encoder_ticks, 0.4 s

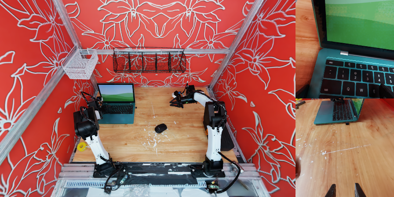R joints 4 131 103 -46 -62 -72, 461 -125 98, 6 89 -46, 100 -7 -2, 24. L joints 23 117 59 15 18 5, 475 440 20, 77 -2 -64, 9 -99 14, 96. Camera -137 67 870, 65 0 -76, 0 -100 0
2098,3543,3215,1525,1348,1227,24,2308,3376,2719,2222,2254,2110,96

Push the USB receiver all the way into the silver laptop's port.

2098,3543,3215,1525,1348,1227,24,2220,3329,2671,2220,2221,2047,96
